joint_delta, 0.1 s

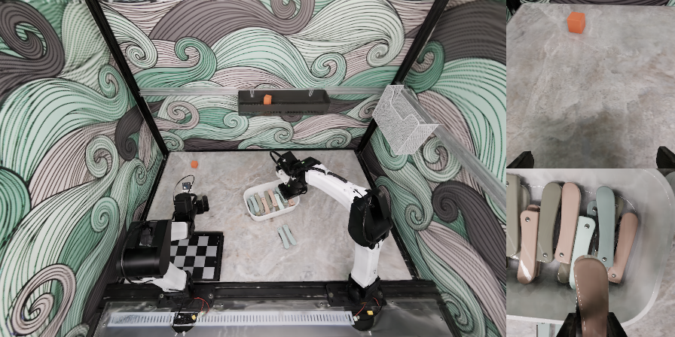R joints 31 112 94 -60 1 6, 361 -90 113, 18 10 -98, 42 -91 -1, 23. L joints 4 89 24 34 -3 -3, 379 332 63, 85 9 -52, 11 -99 1, 93. Camera -125 58 876, 64 0 -76, -1 -100 -1

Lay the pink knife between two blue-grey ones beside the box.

R506477498489500507477
